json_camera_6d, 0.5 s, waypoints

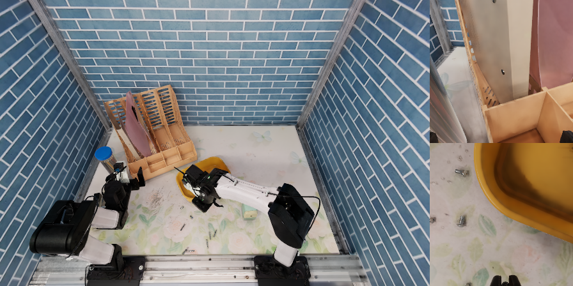R -45 245 839, -17 51 84, 61 -62 49, 9. L -382 124 908, -13 -62 77, 99 -8 11, 93. Camera 901, 1 -63 -77
{"right": {"position": [-0.045, 0.245, 0.839], "rotation": [-0.770, -0.604, 0.207, 0.615, -0.615, 0.494], "gripper": 0.009}, "left": {"position": [-0.382, 0.124, 0.908], "rotation": [0.007, -0.777, -0.630, 0.991, -0.078, 0.107], "gripper": 0.093}}

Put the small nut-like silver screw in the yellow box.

{"right": {"position": [-0.047, 0.240, 0.835], "rotation": [-0.768, -0.615, 0.181, 0.610, -0.614, 0.500], "gripper": 0.001}, "left": {"position": [-0.382, 0.124, 0.908], "rotation": [0.007, -0.777, -0.630, 0.991, -0.078, 0.107], "gripper": 0.093}}
